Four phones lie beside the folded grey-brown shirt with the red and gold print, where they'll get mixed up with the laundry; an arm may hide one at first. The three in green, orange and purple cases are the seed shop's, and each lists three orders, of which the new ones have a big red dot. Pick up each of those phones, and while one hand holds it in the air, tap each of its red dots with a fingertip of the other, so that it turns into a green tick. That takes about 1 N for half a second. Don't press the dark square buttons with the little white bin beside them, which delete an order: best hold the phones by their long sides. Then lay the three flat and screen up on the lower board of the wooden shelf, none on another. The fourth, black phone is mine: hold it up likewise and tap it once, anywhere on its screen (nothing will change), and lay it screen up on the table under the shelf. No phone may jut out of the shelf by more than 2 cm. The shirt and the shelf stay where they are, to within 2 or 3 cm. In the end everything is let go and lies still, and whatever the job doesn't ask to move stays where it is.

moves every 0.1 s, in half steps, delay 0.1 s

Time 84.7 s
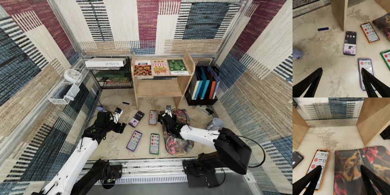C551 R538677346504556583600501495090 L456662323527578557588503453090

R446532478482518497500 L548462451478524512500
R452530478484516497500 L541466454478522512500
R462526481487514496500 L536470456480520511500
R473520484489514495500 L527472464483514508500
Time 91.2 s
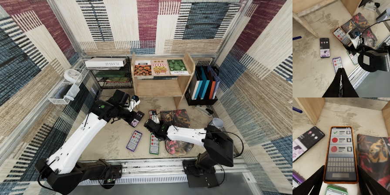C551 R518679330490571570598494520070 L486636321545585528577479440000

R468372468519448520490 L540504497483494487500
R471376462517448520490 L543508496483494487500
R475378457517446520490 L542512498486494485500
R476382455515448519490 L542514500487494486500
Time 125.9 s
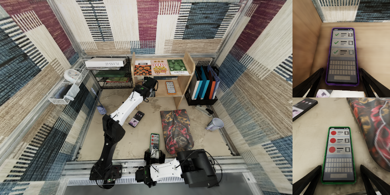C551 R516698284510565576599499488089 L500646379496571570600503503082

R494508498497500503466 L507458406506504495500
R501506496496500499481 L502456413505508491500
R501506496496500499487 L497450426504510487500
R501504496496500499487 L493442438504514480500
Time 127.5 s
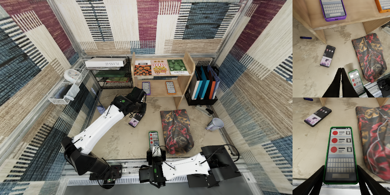C551 R516680284492569572599500511070 L493641337528585545595485471000

R487402559515456504490 L494460457501524482500
R489416553515464504490 L494466463501522484500
R484410556514460508490 L493466458501522484500
R477410556512454508490 L495464453499524481500
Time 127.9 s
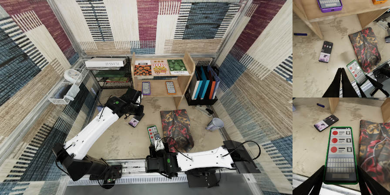C551 R517671292481566572596498527070 L491639331535585539591479465000

R481424544508460509490 L497468460501522484500
R479412550509458513490 L505470456501522484500
R473408550509452513490 L513474454501524482500
R474418540508456515490 L516478459501522484500
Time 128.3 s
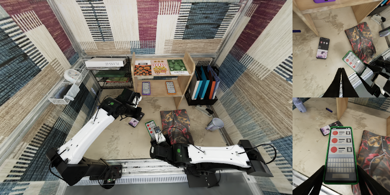C551 R518666299471567568590496543070 L490639326541586531588473460000

R476414541510458517490 L526482468503520484500
R472416533510460517490 L535482481505518483500
R471418529509462519490 L539486486505518483500
R471414529508466521490 L540484493505516483500
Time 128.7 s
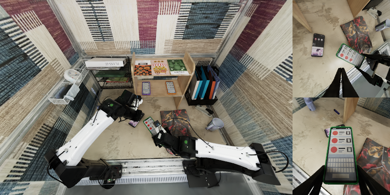C551 R519662306461569561581494559070 L492640320546586523583468455000

R467410520511472526490 L535480500509514484500
R465402519512476529490 L534484504508512486500
R465398519514480531490 L533486508510510488500
R466396523514482531490 L535488508510508488500
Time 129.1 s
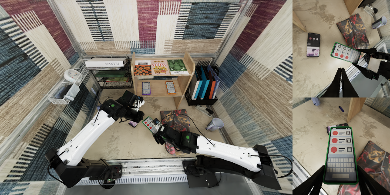C551 R518661308456572554574494567070 L495641319548585520581465453000

R470396525514484531490 L535488508510508488500
R470398523514486531490 L535486510510506488500
R473400521514486529490 L533488510510506488500
R474404517514488529490 L530488511510504488500
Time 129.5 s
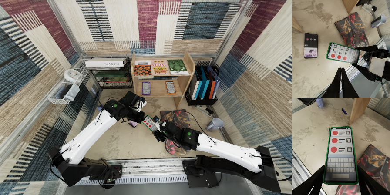C551 R518658310452571551570496571070 L497642318549585518580465451000

R475408516514490529490 L524484511510504488500
R476414512515494527490 L519484512510502488500
R476416510515496527490 L519484512510502488500
R478414512515498527490 L519484512510502488500
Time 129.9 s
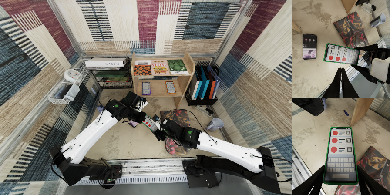C551 R517658310450571550568496573070 L498642318549585518579465450000

R480414513515498527490 L518482511510502488500
R480422513513498527490 L516482509507502490500
R485442510511500520490 L511484505507502492500
R490470507507500512490 L508488502504500495500
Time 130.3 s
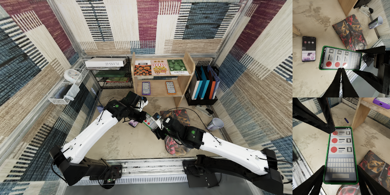C551 R515648312443563553567500574070 L500641320552583520578463449000

R495496503 L502492499
R500506500 L499494498
R500508500 L497494497
R502510499 L497496497
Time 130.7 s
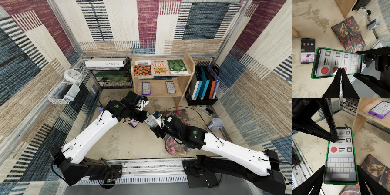C551 R514646312441560554567500574070 L501640320553582521577463448000

R502510499 L497496497
R502510499 L497496497
R502510499
R502510499
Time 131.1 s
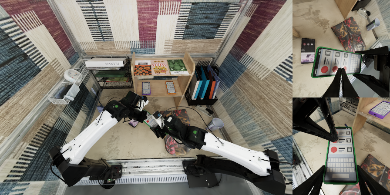C551 R514646312441560554567500574070 L501640320554582521577463448000

R502508499
R502506499
hold
hold
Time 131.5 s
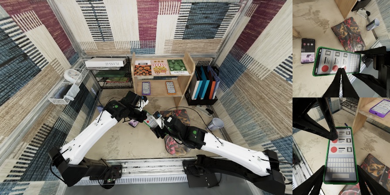C551 R514647312441561553567500574070 L501640320554582521577463448000

hold
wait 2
L511510491
L523520480
L522524481
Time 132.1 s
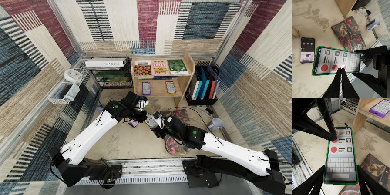C551 R514647312441561553567500574070 L501641318553582520577462448000

L516518496
L506516514507496496500
L503520518509496496500
L503514518507496496500
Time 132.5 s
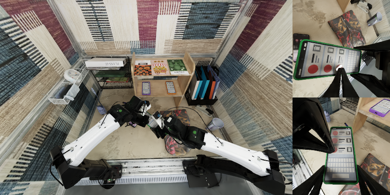C551 R515648312442562553568500574070 L504646315554583518576462448000

R498496501 L501508517506496500500
R496492501 L501504517
R496492501 L499504516
R496492501 L499504516
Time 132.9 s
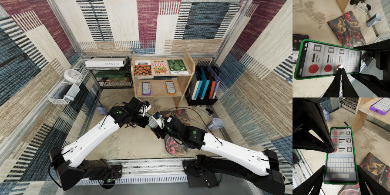C551 R515648312442562553568500574070 L504646315554582518576461448000

R495492503 L502504515
R496492501 L500486515
R496492501 L499468512
R498494501 L483468524
R499494504 L464472537
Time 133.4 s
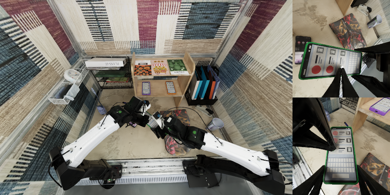C551 R515648312442562553568500574070 L504644317554582522577463448000

R499496502 L464498529
L481516507493508502500
L503528490494512500500
L508538488494512498500
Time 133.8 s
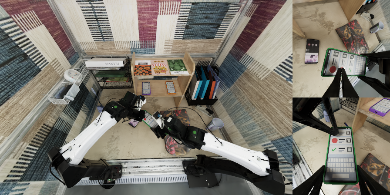C551 R515647312442561554568500574070 L498643323552582525579464451000

L507534490494510498500
L509514492499508498500
R495492503 L506504493499508498500
R495492503 L504502493499508498500
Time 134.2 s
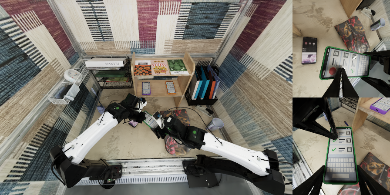C551 R515648312443563553568499574070 L498647322553582523579463450000

R495492503 L504502493499506498500
R495492503 L505502491499506498500
R495492503 L504482493498506499500
R495492503 L502462492498506499500
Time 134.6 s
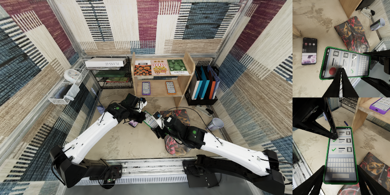C551 R515648312443563553568499573070 L499647322553582523578464449000

R495492503 L483460508
L465470527
R507512496497500495490 L466498525
R510520495494500492490 L480516513495502503500
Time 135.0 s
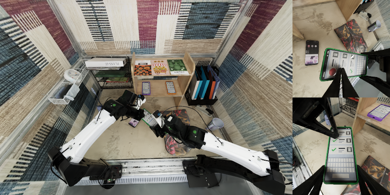C551 R513645313440558555568501574070 L494641326554581524578463449000

R510520495494500492490 L496528499495504503500
R508518494496500493490 L499542498495504503500
R507514496498500493490 L501536498
R502506499 L498522499
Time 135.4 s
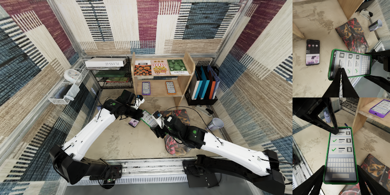C551 R515647312442562553567500574070 L495646326556580520576461447000

R501496502 L495510503
R499496504 L493508502
R499494504 L493508502
R499496504 L493508502
R499496504 L493486502
R499496504 L493464502
R499496504 L487446509
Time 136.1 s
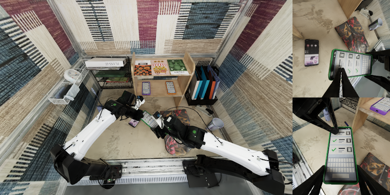C551 R514647312442562553568500574070 L494645326555581521576462447000

L483440514
R505508497 L483460510
R506510495 L487482500
R506510495 L496496493494500500500
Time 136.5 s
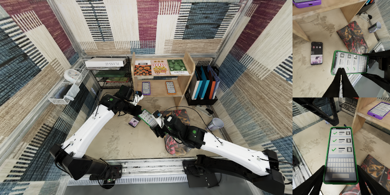C551 R514646313441560555568500573070 L493638328554581523577464448000

R506510495 L502494494
R506510495 L502492499
R506510495 L504490499
R506510495 L504490501
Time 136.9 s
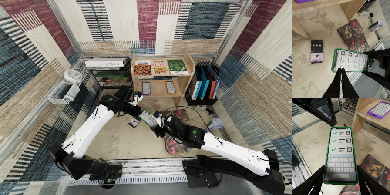C551 R514646313441560555568500573070 L492638327553582521577464448000

R503508497 L504490501
R501506496 L502494499
R501502498
hold
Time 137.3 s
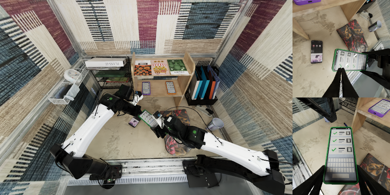C551 R515647313442561554568499573070 L492637328553582521577463448000

hold
hold
hold
R504496514498508501490 L489498503
R511492528498516501490 L476494503
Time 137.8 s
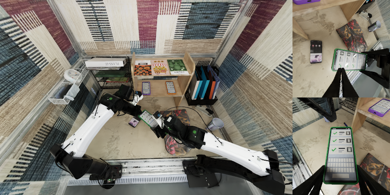C551 R515647313442561554568499573070 L492637328554582521577462448000

R520484554498530501490 L455494506504500501500
R527474579498544501490 L442492506508502502500
R521472571499538502490 L456490500510506503500
R524468574501542502490 L460506495513506504500
